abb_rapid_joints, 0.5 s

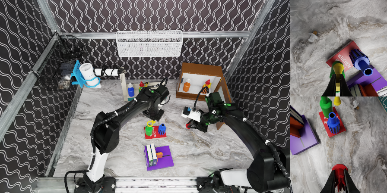R joints 8 79 62 -58 -29 -60, 265 -184 155, 16 51 -84, 95 -30 -1, 16. L joints -44 118 109 -71 -1 -9, 321 7 135, 13 -9 -99, -56 -83 1, 7. Camera -122 51 888, 62 1 -78, 0 -100 -1
T_ROB_R: MoveAbsJ [8.3,78.6,62.1,-57.9,-29.0,-59.6], vmax, fine, tool0;
T_ROB_R: g_MoveTo 15.9;
T_ROB_L: MoveAbsJ [-43.7,118.3,108.9,-70.8,-0.8,-9.1], vmax, fine, tool0;
T_ROB_L: g_MoveTo 7.3;

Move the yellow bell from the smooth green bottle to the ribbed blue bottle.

T_ROB_R: g_MoveTo 0.0;
T_ROB_L: MoveAbsJ [-47.4,130.2,129.4,-82.6,-4.0,-36.1], vmax, fine, tool0;
T_ROB_L: g_MoveTo 0.0;
